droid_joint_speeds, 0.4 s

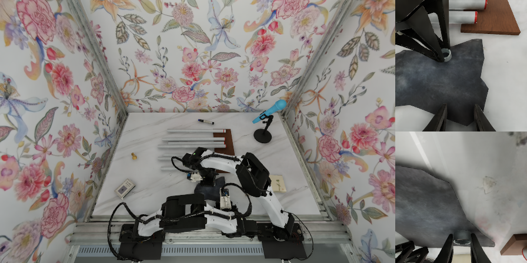R joints 56 131 103 -79 8 -21, 225 -19 19, -6 -33 -94, 98 -19 0, 20. L joints -90 125 77 -48 -53 -97, 138 -57 15, 81 7 -58, 8 -100 -1, 33. Camera -133 63 887, 63 0 -77, -1 -100 0

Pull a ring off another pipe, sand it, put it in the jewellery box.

[0.33, 0.00, -0.01, 0.01, 0.02, 0.01, 1.00, 0.00, 0.00, 0.00, 0.00, 0.00, 0.00, 0.65]
